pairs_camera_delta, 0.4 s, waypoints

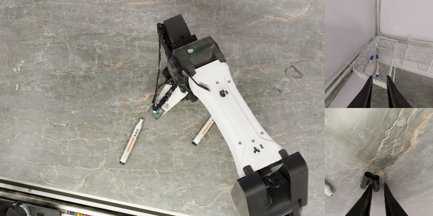R 54 -59 743, -1 11 99, -74 -67 6, 24. L -419 -292 348, -12 -86 49, 99 -13 2, 28. Camera 748, 1 -13 -99

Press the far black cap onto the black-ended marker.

R: position x=+2 y=+14 z=+29 rotation rx=-4.1 ry=+1.5 rz=-0.2 grip=-1 | L: position x=+37 y=+48 z=+1 rotation rx=-3.9 ry=+0.9 rz=+3.6 grip=+1
